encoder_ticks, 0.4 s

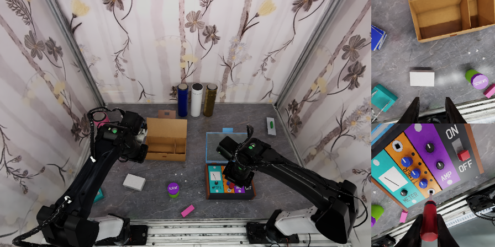R joints 43 80 69 -79 0 77, 163 -146 153, -1 0 -100, -55 -84 1, 20. L joints -15 75 78 -78 1 0, 250 238 211, 24 -6 -97, -26 -96 0, 35. Camera -116 62 882, 62 -2 -78, -1 -100 1
2541,2957,2835,1151,2046,2922,20,1883,2907,2931,1164,2061,2043,35

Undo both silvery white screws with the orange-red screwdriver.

2539,2958,2828,1158,2050,2919,7,1883,2907,2931,1164,2061,2043,35
